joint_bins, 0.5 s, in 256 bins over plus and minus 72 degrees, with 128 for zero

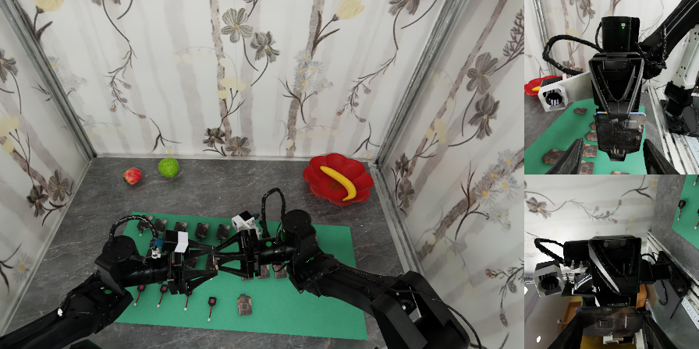R joints 36 89 42 43 -65 91, 206 40 249, -21 98 -3, -8 -5 -100, 51. L joints -25 59 20 36 51 -2, 205 61 236, 22 -97 -5, -97 -22 7, 57. Camera -99 -41 874, 67 -1 -74, 3 -100 4

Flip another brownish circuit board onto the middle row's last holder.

128 128 129 126 128 128 109 128 129 128 129 128 128 150
